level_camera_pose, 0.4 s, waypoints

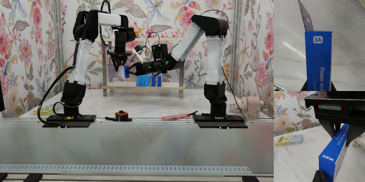R -45 146 1320, -90 18 40, 41 6 91, 0. L -97 146 1396, -8 99 11, 82 1 58, 21. Camera 333, 0 19 98, 100 1 0
R489537580410518540541506591000 L476536599492599511582501558021

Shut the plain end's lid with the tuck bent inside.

R497538580426525563565503576018 L477537598493599509582500557019
